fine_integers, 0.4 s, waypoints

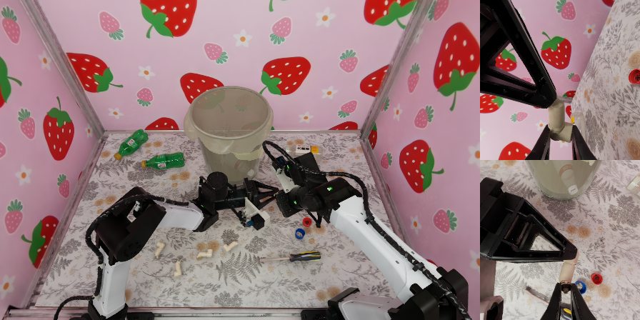R 281 -166 192, 49 25 -83, 47 -89 1, 12. L 319 -141 164, 17 -98 -5, -20 2 -98, 22. Camera -146 -43 875, 64 0 -76, -1 -100 -1
28066,-16581,19156,-28042,-6957,-8484,1231,31943,-14109,16422,4165,-22276,21525,2221

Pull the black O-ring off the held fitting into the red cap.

28195,-16520,19084,-28012,-6926,-8490,336,31925,-14060,16288,4208,-22296,21491,1250
